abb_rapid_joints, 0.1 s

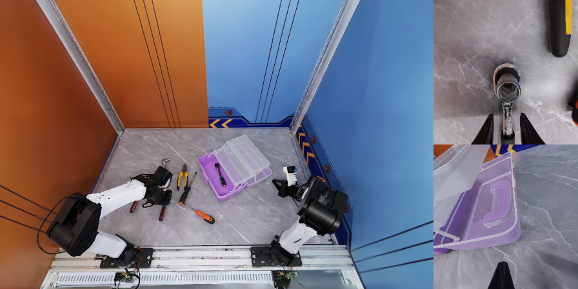R joints -37 99 35 0 -61 -34, 323 -363 50, 70 57 -43, 42 -81 -40, 0. L joints -28 85 44 -39 -3 -22, 239 192 26, 18 -3 -98, -9 -100 1, 29. Camera -131 -65 883, 65 0 -76, -1 -100 0
T_ROB_R: MoveAbsJ [-36.8,98.9,35.2,0.0,-61.1,-33.6], vmax, fine, tool0;
T_ROB_R: g_MoveTo 0.0;
T_ROB_L: MoveAbsJ [-27.6,85.3,44.1,-38.6,-2.7,-21.8], vmax, fine, tool0;
T_ROB_L: g_MoveTo 29.2;

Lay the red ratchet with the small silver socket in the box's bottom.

T_ROB_L: MoveAbsJ [-27.4,87.8,43.1,-35.7,-3.2,-21.6], vmax, fine, tool0;
T_ROB_L: g_MoveTo 29.0;
